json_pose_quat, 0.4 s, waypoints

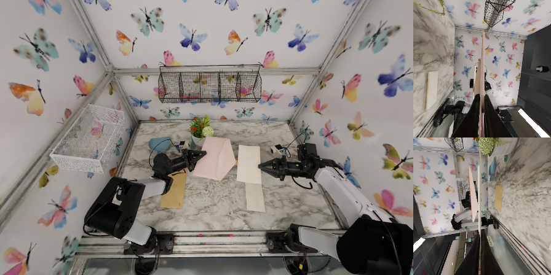R 246 -175 233, 21 96 -21, -6 -20 -98, 1. L 314 73 229, 36 -93 10, 6 13 99, 5. Camera -52 60 796, 63 0 -77, -1 -100 0
{"right": {"position": [0.246, -0.175, 0.233], "rotation": [0.627, -0.772, 0.089, -0.062], "gripper": 0.001}, "left": {"position": [0.314, 0.073, 0.229], "rotation": [0.736, 0.652, 0.155, 0.098], "gripper": 0.005}}

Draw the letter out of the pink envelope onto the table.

{"right": {"position": [0.246, -0.145, 0.163], "rotation": [0.554, -0.829, 0.062, -0.044], "gripper": 0.000}, "left": {"position": [0.313, 0.072, 0.228], "rotation": [0.734, 0.654, 0.157, 0.096], "gripper": 0.000}}
